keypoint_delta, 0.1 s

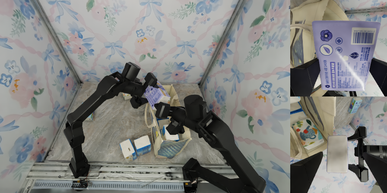R 88 479 332, -55 45 70, -78 -58 -24, 86. L 49 494 420, 77 58 24, 51 -80 30, 80. Camera 867, 1 77 63, 100 -1 0

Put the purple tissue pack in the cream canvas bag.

R500502504497498498504503501 L500500500479532488521467512
